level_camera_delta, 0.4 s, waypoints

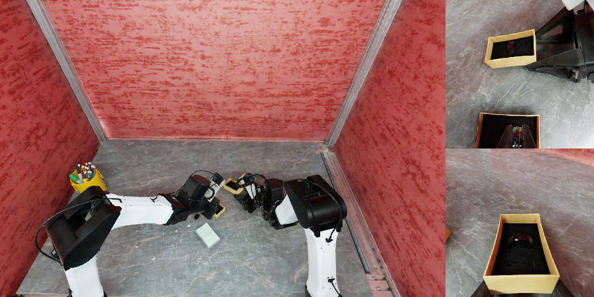R 71 795 537, -66 41 63, 69 0 72, 45. L -28 747 467, 49 69 54, 74 0 -67, 8. Camera 815, 0 71 71, 100 0 0

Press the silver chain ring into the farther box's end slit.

R498506497500497500497 L499509495498501502496
